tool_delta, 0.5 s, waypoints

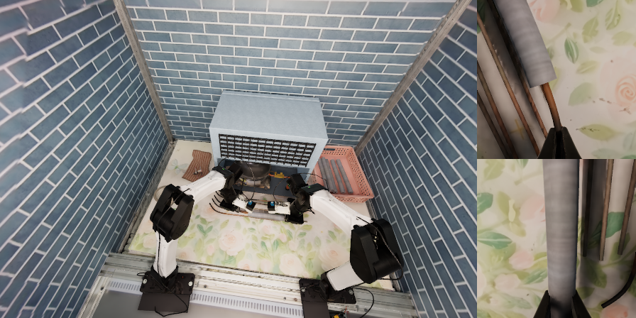R 219 824 342, -19 98 2, 15 0 99, 18. L -3 829 383, 31 93 -19, -50 -1 -87, 5. Camera 906, 0 77 64, 100 0 0

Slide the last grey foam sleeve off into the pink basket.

R324496474501499501496 L400540461500500500495
